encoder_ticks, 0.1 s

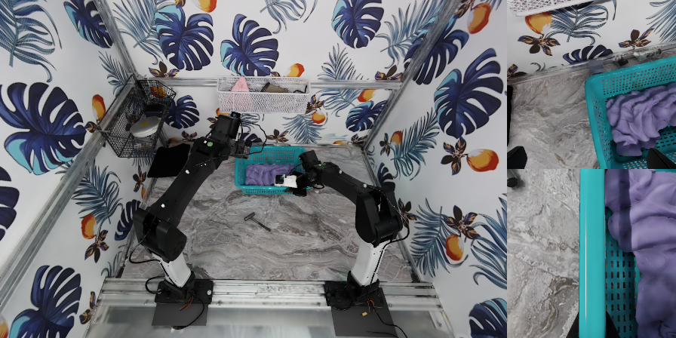R joints 20 110 82 -38 -24 -69, 397 -88 86, 20 50 -84, 97 0 23, 13. L joints -25 98 106 -47 -14 -3, 451 142 313, 77 -8 -63, -20 -97 -12, 93. Camera -125 63 881, 63 0 -78, 1 -100 1
2278,3305,2979,1618,1779,1262,13,1765,3169,3251,1511,1888,2011,93

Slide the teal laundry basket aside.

2238,3209,2860,1655,1810,1336,0,1765,3169,3251,1511,1888,2011,92
